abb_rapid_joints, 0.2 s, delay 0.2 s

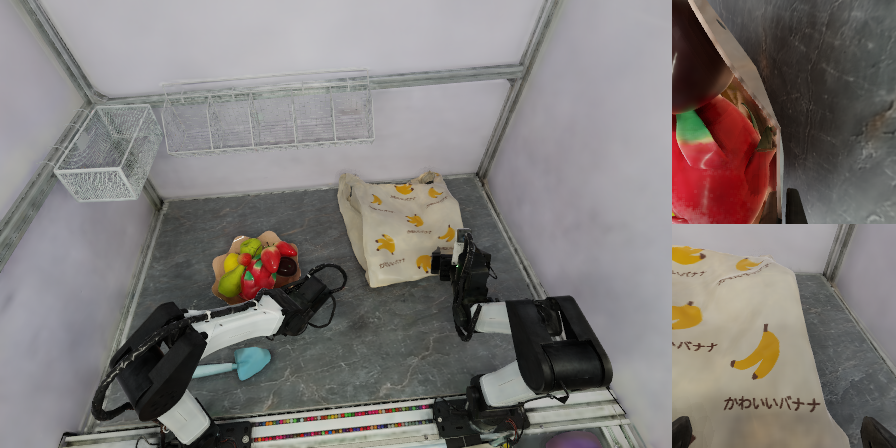R joints -1 85 20 44 14 -2, 375 -348 97, 90 -25 -34, -22 -97 13, 96. L joints -49 96 53 -33 -43 17, 292 145 60, 62 33 -71, -62 -36 -70, 3. Camera -121 3 873, 63 -3 -78, -9 -100 -3
T_ROB_R: MoveAbsJ [-0.7,84.6,19.6,44.4,14.0,-2.4], vmax, fine, tool0;
T_ROB_R: g_MoveTo 96.2;
T_ROB_L: MoveAbsJ [-48.8,96.1,52.7,-33.1,-43.5,16.9], vmax, fine, tool0;
T_ROB_L: g_MoveTo 2.9;

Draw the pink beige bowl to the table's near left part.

T_ROB_L: MoveAbsJ [-57.4,97.3,54.6,-57.0,-45.5,-12.6], vmax, fine, tool0;
T_ROB_L: g_MoveTo 0.0;
